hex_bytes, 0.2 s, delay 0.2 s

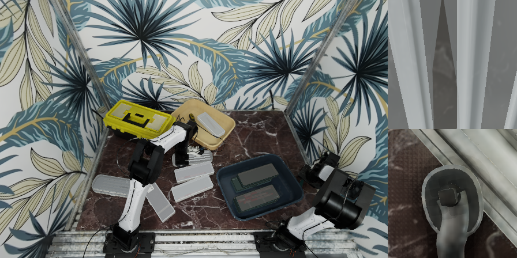R 561 866 389, 18 91 36, 74 11 -66, 37. L -66 865 487, -12 99 -3, 13 -2 -99, 90. Camera 883, 1 78 63, 100 -1 0

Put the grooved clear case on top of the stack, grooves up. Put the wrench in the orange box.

7FF7F78008008008009E8800800800800800800124
